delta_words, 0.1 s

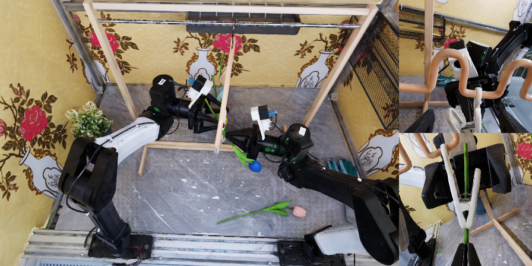R 86 576 386, -97 -5 25, 21 41 89, 3. L 61 523 415, 96 0 -27, -27 -20 -94, 67. Camera 836, -1 82 57, 100 1 0

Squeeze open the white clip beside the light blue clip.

R left 1 down 4 tipnear 1 close 3 L down 3 tipnear 1 open 1
